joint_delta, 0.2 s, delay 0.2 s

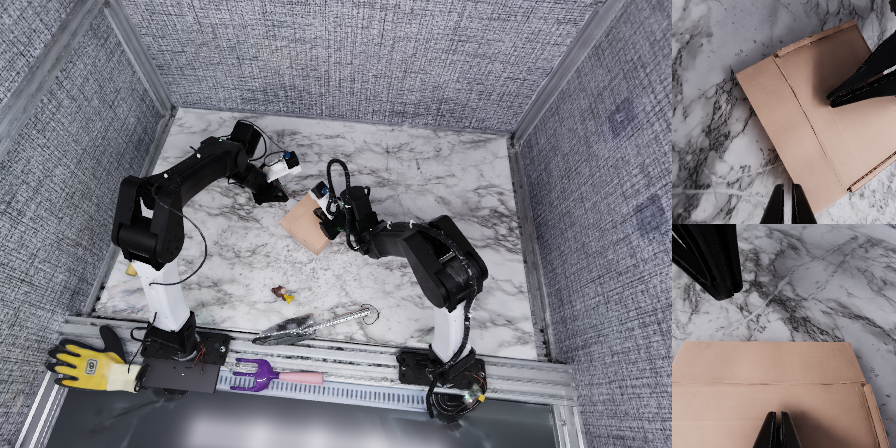R joints 36 115 54 26 -18 -10, 371 30 53, 46 71 -53, 83 -55 -1, 4. L joints -12 114 85 -47 33 42, 388 124 87, 7 -57 -82, -87 -44 23, 6. Camera -106 -50 915, 46 3 -89, 9 -100 2

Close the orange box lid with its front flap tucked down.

R501514498458506497499 L490601622399546369499
